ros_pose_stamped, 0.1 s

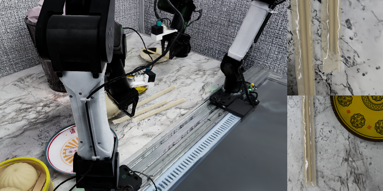R 232 -204 132, 6 41 -91, 99 -14 0, 34. L 157 77 60, -6 -24 -97, -98 22 1, 34. Camera -282 464 516, 57 -60 -57, -72 -69 0
right_pose: {position: {x: 0.2318, y: -0.2039, z: 0.1319}, orientation: {x: -0.737, y: -0.642, z: -0.161, w: 0.141}}
right_gripper: {position: 0.0336}
left_pose: {position: {x: 0.1570, y: 0.0768, z: 0.0603}, orientation: {x: 0.621, y: -0.774, z: 0.075, w: 0.098}}
left_gripper: {position: 0.0338}

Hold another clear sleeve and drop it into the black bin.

right_pose: {position: {x: 0.2318, y: -0.2039, z: 0.1319}, orientation: {x: -0.736, y: -0.642, z: -0.162, w: 0.140}}
right_gripper: {position: 0.0342}
left_pose: {position: {x: 0.1585, y: 0.0698, z: 0.0444}, orientation: {x: 0.619, y: -0.774, z: 0.097, w: 0.096}}
left_gripper: {position: 0.0335}
